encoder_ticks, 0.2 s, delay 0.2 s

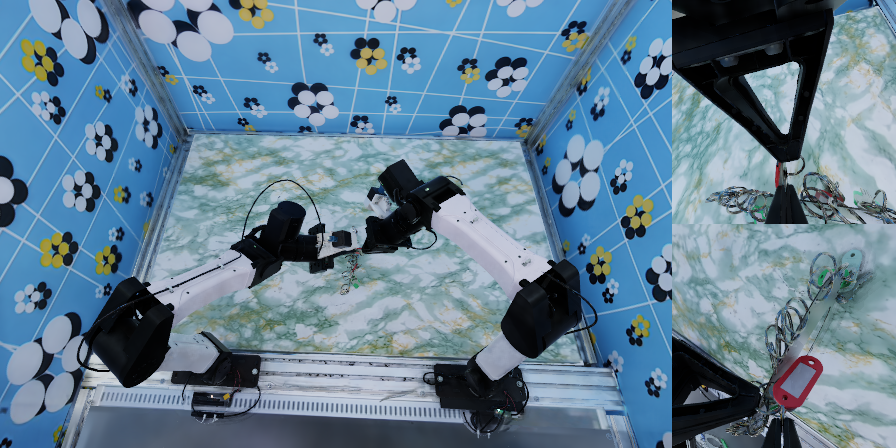R joints 36 95 84 -63 -27 25, 250 -36 173, -7 51 -86, 21 -83 -51, 2. L joints -35 78 42 4 35 38, 248 4 165, 21 -87 -44, -96 -9 -26, 1. Camera -115 12 918, 50 3 -87, 5 -100 -1
2452,3133,3005,1326,1736,2332,2,1646,2937,2525,2093,2450,2478,1

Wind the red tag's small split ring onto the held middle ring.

2448,3175,3044,1289,1703,2305,0,1655,2944,2537,2067,2461,2550,0
